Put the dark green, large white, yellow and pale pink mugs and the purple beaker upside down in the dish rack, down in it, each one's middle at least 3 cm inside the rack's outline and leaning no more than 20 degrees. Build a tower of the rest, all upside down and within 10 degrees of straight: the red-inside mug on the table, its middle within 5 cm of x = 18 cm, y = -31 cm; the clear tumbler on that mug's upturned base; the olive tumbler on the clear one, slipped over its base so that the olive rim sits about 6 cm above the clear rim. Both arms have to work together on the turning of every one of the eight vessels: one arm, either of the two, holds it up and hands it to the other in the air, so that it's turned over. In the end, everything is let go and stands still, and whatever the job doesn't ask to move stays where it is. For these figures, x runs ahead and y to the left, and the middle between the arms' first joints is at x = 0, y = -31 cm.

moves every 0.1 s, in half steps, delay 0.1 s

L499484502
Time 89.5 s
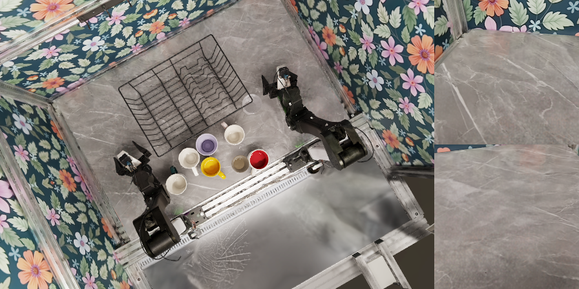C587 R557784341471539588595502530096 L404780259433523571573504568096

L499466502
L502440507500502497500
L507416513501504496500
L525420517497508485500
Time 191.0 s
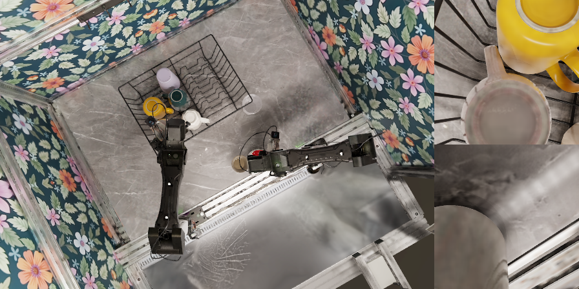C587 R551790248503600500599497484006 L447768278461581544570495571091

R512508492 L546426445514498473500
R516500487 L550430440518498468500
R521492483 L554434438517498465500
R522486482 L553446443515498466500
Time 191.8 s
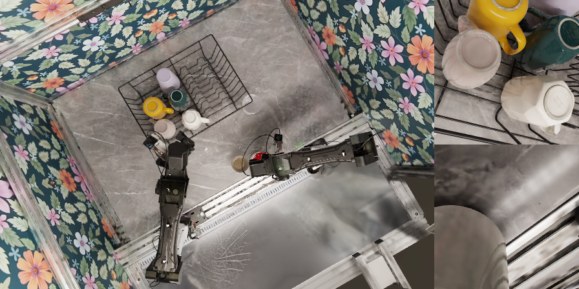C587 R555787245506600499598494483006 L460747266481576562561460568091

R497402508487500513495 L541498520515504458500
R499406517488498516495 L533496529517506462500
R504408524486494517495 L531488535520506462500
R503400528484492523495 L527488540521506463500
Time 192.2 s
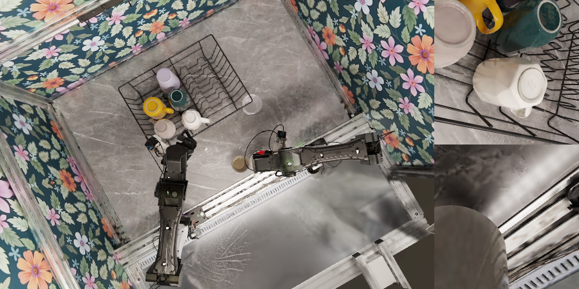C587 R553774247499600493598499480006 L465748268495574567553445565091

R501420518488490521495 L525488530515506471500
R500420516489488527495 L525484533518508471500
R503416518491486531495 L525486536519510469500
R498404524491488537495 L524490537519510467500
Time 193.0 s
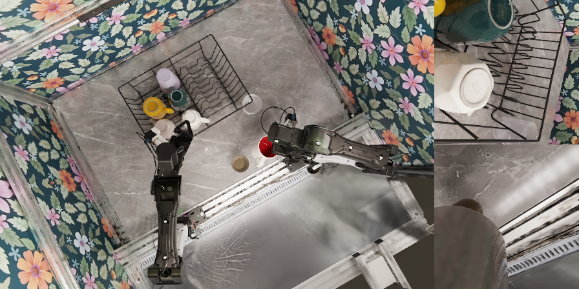C587 R552754259476596486595520477006 L468746278517559579534421552091

R392462526509482556495 L530462529529522464500
R382470529512484556495 L527462524527522466500
R380476535512486556495 L525460517528524468500
R376474537514488557495 L523460516527526470500
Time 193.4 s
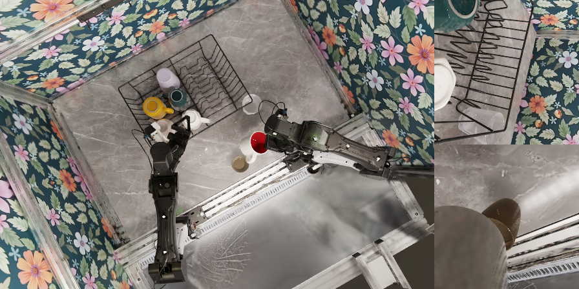C587 R542754263462591486592535482006 L470743282530546583522411541091

R398466529513490551495 L521468509522522476500
R395458532516490554495 L520466503523524477500
R390454535518490558495 L520466498523528477500
R386454540517490559495 L517464495526528477500
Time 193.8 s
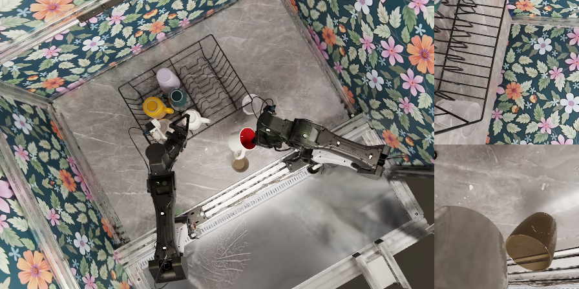C587 R531756267451586488587547485006 L472740284541534585514406531091

R379452546520488565495 L517462488527534476500
R373442550524486570495 L522460479529538477500
R385434544524486566495 L520462478528536481500
R384424546528486571495 L522462466528540484500
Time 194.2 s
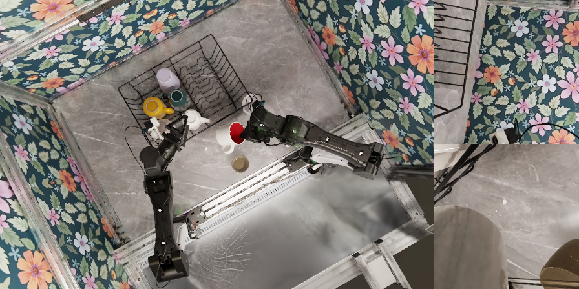C587 R520760273439579491579560488006 L472738283553520583505402521091

R383416550533486577495 L521464458530544485500
R385414554538486581495 L517470452527542488500
R390406555541486584495 L519476454523540493500
R409398543537486573495 L520478462518532497500
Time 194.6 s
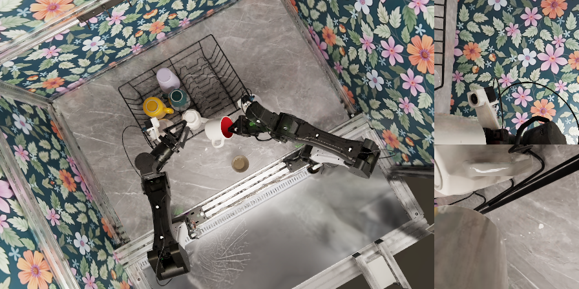C587 R509762279426567495567574495006 L472735279565507576499401510091

R418384539540486575495 L517480472513522500500
R426378535541486576495 L511488480509516502500
R437384531539488570495 L507494485506512502500
R445388530540488568495 L504498488503508502500
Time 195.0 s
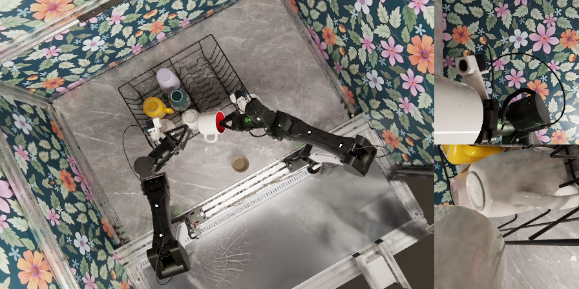C587 R501761284415553499553585503006 L474733276571502571498400505091

R452384528542488566495 L503500490502508501500
R456382526542488566495 L502500491
R462384518537490560495 L502500494
R469380513539490560495
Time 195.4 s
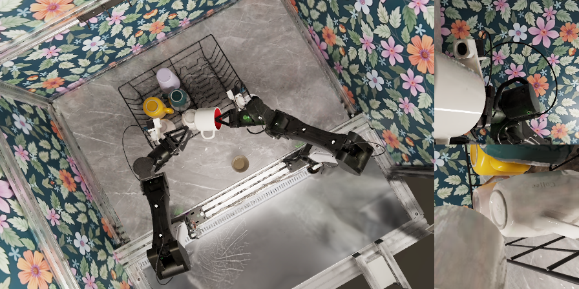C587 R497760288409541501541591511006 L474733275573502568499400504091

R474378513541490561495
R478382515541490561495
R483384515542492559495
R486384512542492556495
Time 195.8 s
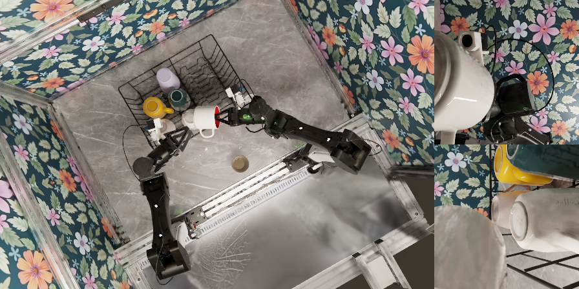C587 R495758290405530503530594519006 L475733275574502567499400504091

R489384504539492551495
R489386501534492547495
R490392500529494541495
R492402501527494537495
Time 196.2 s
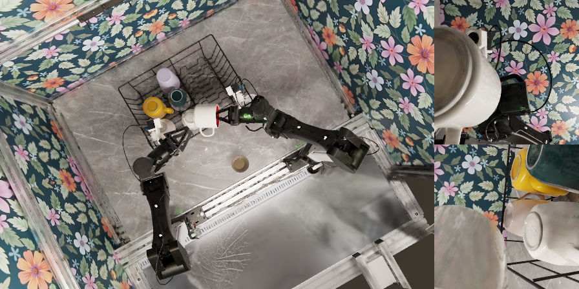C587 R495756291402522503522594525006 L475733275574502567499400504091

R492408501524496534495
R493410499524496534495
R494414501522496533495
R494422501519498528495
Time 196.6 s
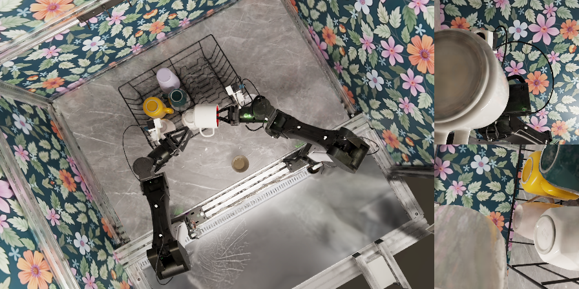C587 R494753291402517502517594528006 L475733275574502567499400504091

R496434502517498524495
R496444502512500520495
R498452503510500516495
R498462503506502512495
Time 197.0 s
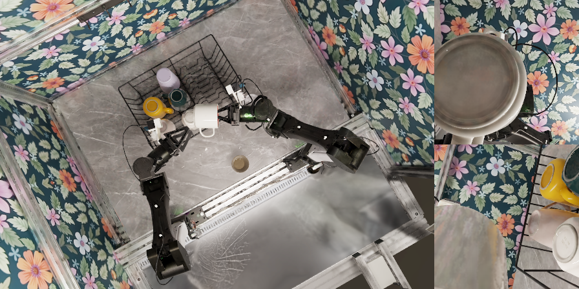C587 R494748291401510501510594533006 L475733275574502567499400504091

R499472502504502508495
R500484503
R500496503
R499504502
